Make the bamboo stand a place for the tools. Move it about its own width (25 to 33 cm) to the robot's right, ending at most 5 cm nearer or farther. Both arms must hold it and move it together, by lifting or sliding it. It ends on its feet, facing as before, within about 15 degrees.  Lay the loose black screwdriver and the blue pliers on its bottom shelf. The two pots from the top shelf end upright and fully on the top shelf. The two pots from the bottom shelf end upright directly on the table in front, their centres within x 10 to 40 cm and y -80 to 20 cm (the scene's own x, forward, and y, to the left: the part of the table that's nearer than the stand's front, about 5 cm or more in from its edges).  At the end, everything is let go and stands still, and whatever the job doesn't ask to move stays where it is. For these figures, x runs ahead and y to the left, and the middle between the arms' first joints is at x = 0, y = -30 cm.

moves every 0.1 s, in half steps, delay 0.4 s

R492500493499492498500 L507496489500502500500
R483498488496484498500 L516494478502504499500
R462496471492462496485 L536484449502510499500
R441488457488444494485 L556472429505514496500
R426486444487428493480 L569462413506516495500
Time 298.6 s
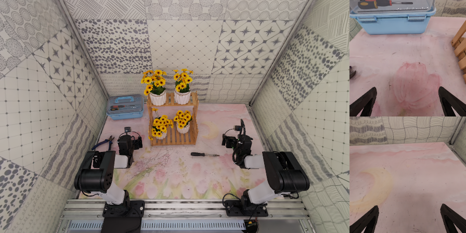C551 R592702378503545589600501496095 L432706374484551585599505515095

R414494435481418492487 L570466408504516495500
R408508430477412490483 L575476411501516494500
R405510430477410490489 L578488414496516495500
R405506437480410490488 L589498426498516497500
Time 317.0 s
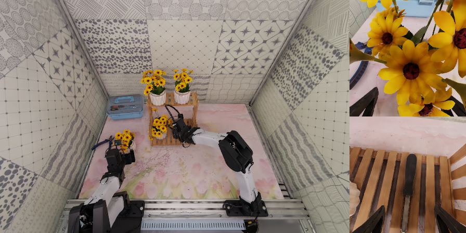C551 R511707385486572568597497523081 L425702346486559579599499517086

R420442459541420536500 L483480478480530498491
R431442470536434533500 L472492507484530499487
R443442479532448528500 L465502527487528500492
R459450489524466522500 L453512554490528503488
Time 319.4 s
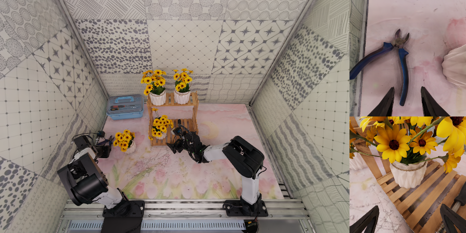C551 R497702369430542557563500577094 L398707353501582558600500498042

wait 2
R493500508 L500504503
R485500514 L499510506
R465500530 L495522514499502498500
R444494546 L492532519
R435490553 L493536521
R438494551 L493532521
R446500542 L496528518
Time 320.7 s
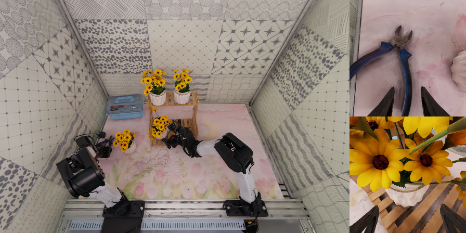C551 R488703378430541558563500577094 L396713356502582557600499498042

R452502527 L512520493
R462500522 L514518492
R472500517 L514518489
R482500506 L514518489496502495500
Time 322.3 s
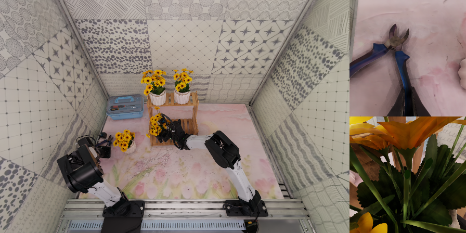C551 R475705388430543557563500577094 L396717358502581559600499497011

R500498500500500500482
R500498500500500500482
hold
hold
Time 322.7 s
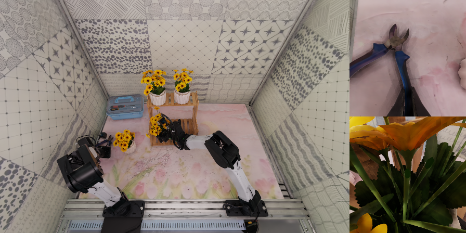C551 R475705388431543558564500577089 L396717358502581558600499497011

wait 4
R500494500 L500492500
R500488500 L500484500
R503474500 L503462500
R504462499 L506440501
R512452496 L511404489
R519440492 L513372485508500504490
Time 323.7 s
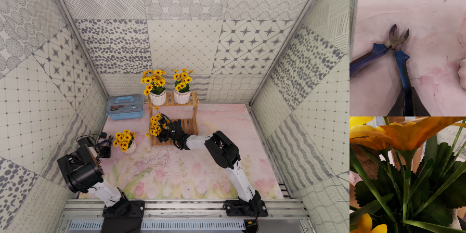C551 R475705388431543558564500577089 L396717358503582558600499497011

R535438480 L510332477515500509490
R549436472504500505490 L511310469517500509490
R562432459506500508490 L521310456516498508490
R567430453510500510490 L531322445512500506490
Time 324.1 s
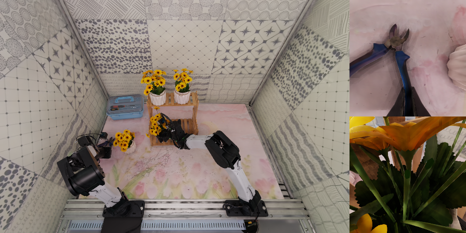C551 R476705388432546557564500577089 L400711353506586551600495497011

R570428437513498513490 L550352443510500503490
R573424431514498515490 L564376445508502501490
R572422423515498516490 L584408455508500501490
R570422420516498518490 L597426465510498503490
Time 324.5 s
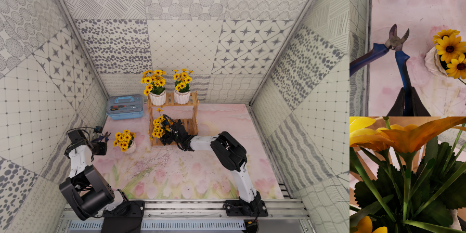C551 R484705379434551555564501577089 L403685347503584555600499497011

R563424415519496521490 L604438474512496503490
R552426411520494522490 L600448478512492503490
R539434401520488522490 L596458481512486503490
R530440395520484522490 L593466483511482501490
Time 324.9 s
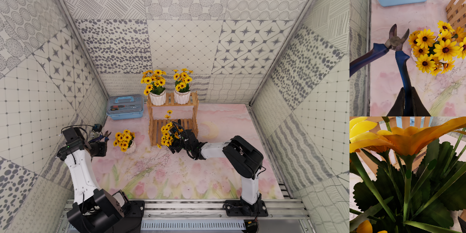C551 R499704365435554553564501577089 L417671338505585553600498494011

R522450389520480522490 L590470486513478500490
R516458384518478524490 L585470492514472499490
R509464381518476524490 L591476506519468498490
R507468383517476525490 L593482519522464496490
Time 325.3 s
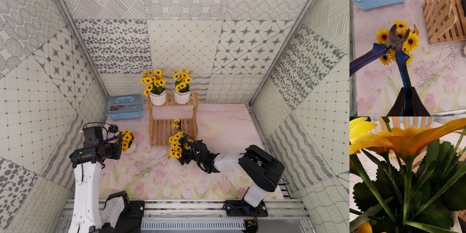C551 R510705346432554550560501580089 L438666332507585552599500486011

R503468404518480526490 L604492539525462493490
R501468426517484528490 L611500555527462492490
R497472457514492525490 L631512573529464488490
R496480475510496523490 L646516584531468481490
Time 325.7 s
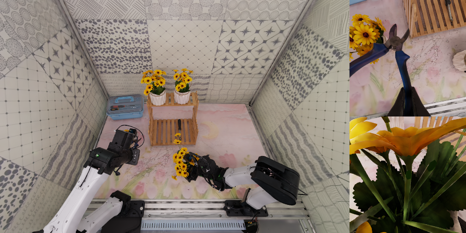C551 R514709326426555540549501587089 L455667327507587548598502482011

R495486494509500518490 L648514592534472476490
R497494500508502517490 L647512601535476473490
R500496500505502514490 L626512613533480474490
R504498499505502509490 L606512620532484475490
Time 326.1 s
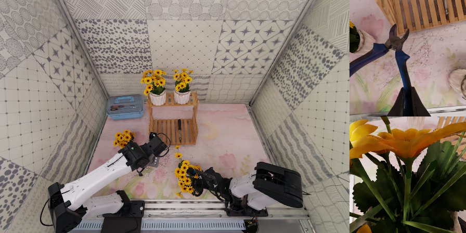C551 R516710312420550534539500592089 L475677329497589545598511486011

R510498497 L573510633528486478490
R512498496 L550510646528490481490
R512500496 L523510660526492482490
R512500496 L515512663525496483490
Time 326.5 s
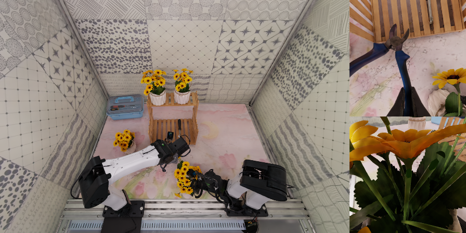C551 R514710312417544535539500592089 L497690340496588548599509492011

R512500496 L514512661522500483490
R510500497 L517512662522504483490
R507500499 L519506645523506484490
R504500499 L517502629522506486490
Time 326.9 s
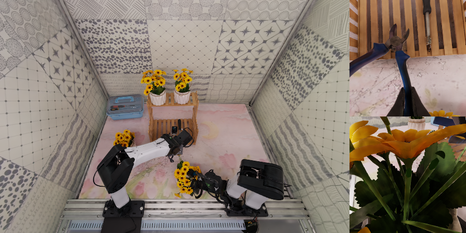C551 R514710312417543535539500592089 L499699355494587550600508498011

L519494596523504487490
L520488578523504487490
L517488558521502488490
L515496549517502489490
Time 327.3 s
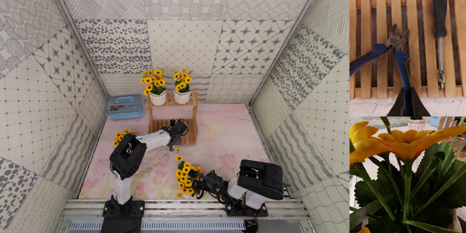C551 R515710312417542536539500592089 L497709374495587549600506499011

L516498541515502491490
L515500536513502490490
L515498529511502491490
L514498525508502491490
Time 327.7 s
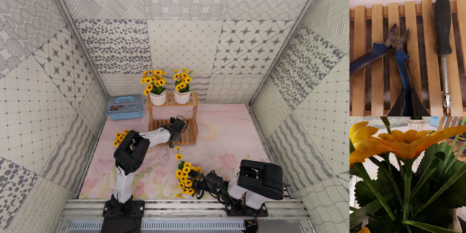C551 R515710312417542536539500592089 L497711381496585553600505499011

L513496523508502491490
L514496522508502491490
L514496522508502491490
L514496522508502491490
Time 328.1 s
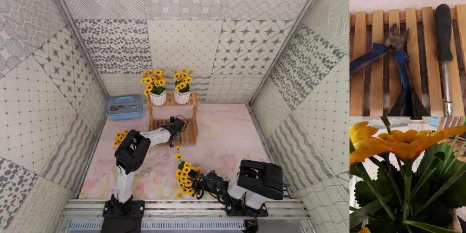C551 R515710312417542536539500592089 L497712383496583555600505499011

L513496520507502492490
L511496514505502494490
L506496508
L501496504
L497496502
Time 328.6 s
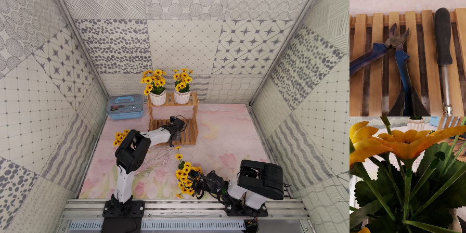C551 R515710312417542536540500592089 L498712385498582557600503499011

L496496501
L496498501
L496498501
L496498501
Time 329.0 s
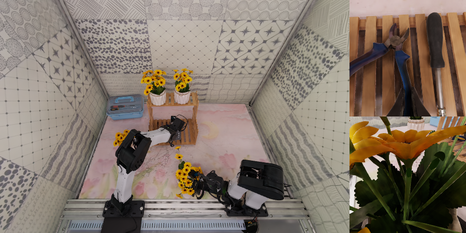C551 R515710312417542536540500592089 L500712385501582557600500498011

L497496502
L496498501
L497496502
L498498501
R498500501500500500514 L498496501501500502523
R498500501500500500506 L497496500501500502522
R498500501500500500505 L496494501500500500518
R498496501 L498494501
R502494499498500501500 L500492500
R506492498499500498500 L502490499
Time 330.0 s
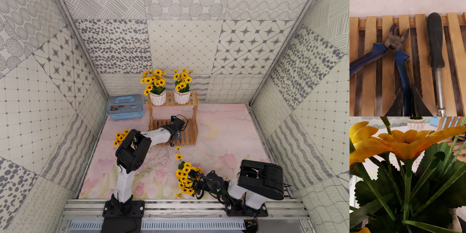C551 R515711312417543536540500592091 L499712386501582558600501498023

R519490492495500494500 L501486494
R530494487493500488500 L500482490
R544502481491498482500 L500464480500500500509
R553518477488498474500 L499444473502500499509
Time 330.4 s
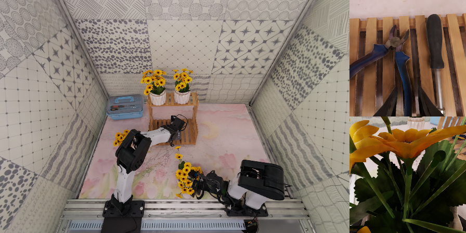C551 R516710311417543536540500592094 L500711386501582558600501498032

R558530473485498468500 L493410465513498497509
R561538470485498464500 L494382459528498496505
R567530478487502467500 L485356448548496496505
R571516487488506471500 L477348447566492497500
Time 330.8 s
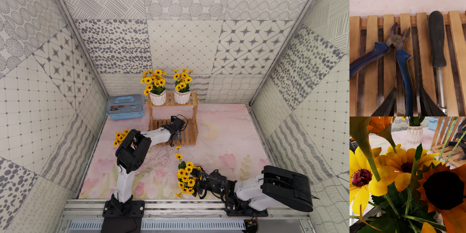C551 R519703310417542536540500592094 L498712384499583556600503498041

R584480513495518484491 L468342452576490497500
R597450536499528493491 L463334463585488495500
R603426554503536500487 L451342480585490495500
R603420557504536502492 L439352490582490494500
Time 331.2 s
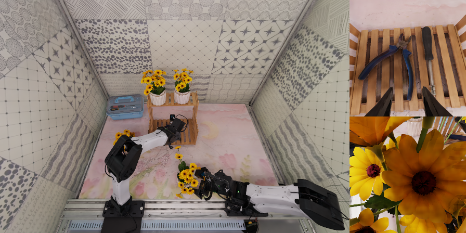C551 R526702307420550535540501592094 L497694377499572569600503498047

R584432559503534500490 L418376508573492496500
R562440560504530502493 L406392520568494496500
R528444572511528507491 L389410536559496495500
R506436586517530509495 L388422542555502495500
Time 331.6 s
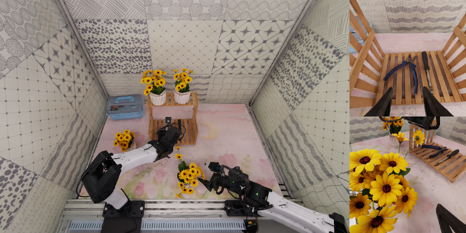C551 R541685318427540556561500580078 L490675371497542591600504501047

R481432609525536513494 L415432551546510494500
R471416629534544517500 L443440554542516495500
R464400642543550522494 L485454562532520495500
R464386649548554526500 L507474568520520497500
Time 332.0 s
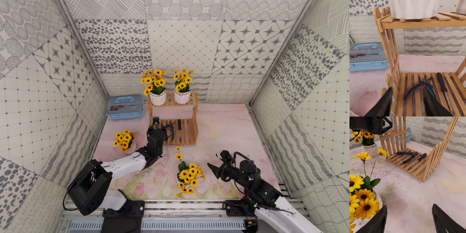C551 R550681329439540569575499566067 L471667376489519598599505511047

R466374651552556531494 L523474568516518498500
R469372649553558532500 L520464565516516495500
R471376645553558532494 L515466555515514496500
R474388639548558529500 L510474548512512496500
